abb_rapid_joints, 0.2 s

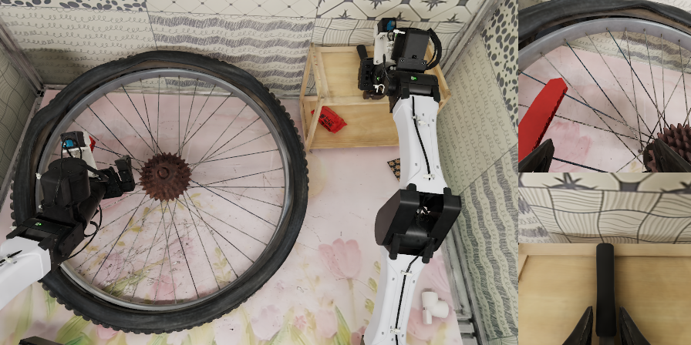R joints -4 138 143 -42 -9 -7, 648 -334 230, 79 8 -61, 10 -100 -1, 27. L joints -13 75 41 4 -13 -18, 393 253 174, 87 2 -49, 12 -98 18, 93. Camera 5 -56 881, 48 -3 -88, 2 -100 4
T_ROB_R: MoveAbsJ [-4.0,138.1,143.3,-42.3,-9.0,-6.7], vmax, fine, tool0;
T_ROB_R: g_MoveTo 26.6;
T_ROB_L: MoveAbsJ [-12.9,74.9,41.1,4.4,-13.3,-17.5], vmax, fine, tool0;
T_ROB_L: g_MoveTo 93.0;

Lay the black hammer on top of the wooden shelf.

T_ROB_R: MoveAbsJ [-4.0,138.3,143.9,-42.7,-9.1,-6.8], vmax, fine, tool0;
T_ROB_R: g_MoveTo 55.1;
